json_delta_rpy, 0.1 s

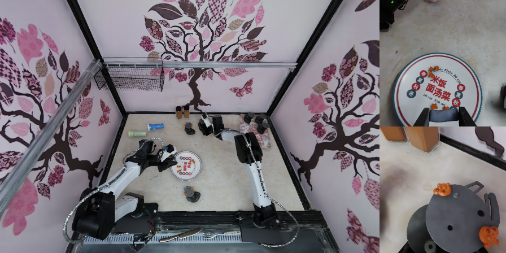R 580 -23 15, 61 54 -58, 66 -76 -1, 55. L 233 143 134, 31 -79 -53, -92 -40 6, 29. Camera -145 37 903, 63 4 -78, 7 -100 1

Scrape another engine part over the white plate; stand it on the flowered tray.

{"right": {"position": {"x": -1.5, "y": -1.2, "z": 13.9}, "rotation": {"roll": 0.0, "pitch": 0.1, "yaw": 0.0}, "grip": 0.15}, "left": {"grip": 0.00}}
